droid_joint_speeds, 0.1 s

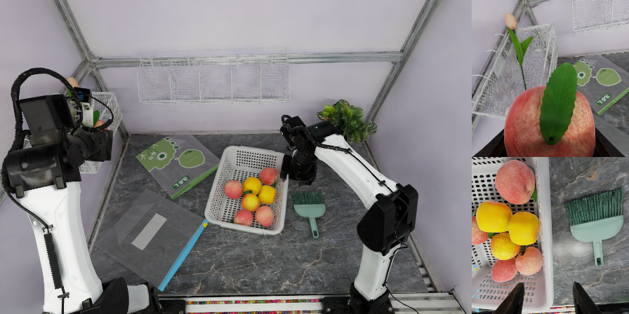R joints 26 109 107 -81 0 40, 345 -134 187, 11 8 -99, -25 -96 -10, 51. L joints 15 77 115 -72 -4 20, 304 398 440, 77 27 -57, 11 -95 -30, 67. Camera -125 53 875, 64 -1 -77, -2 -100 -1

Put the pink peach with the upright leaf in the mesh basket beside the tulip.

[0.00, 0.08, -0.28, 0.40, -0.02, -0.10, 0.45, 0.18, 0.08, -0.09, 0.35, 0.31, 0.68, 0.50]
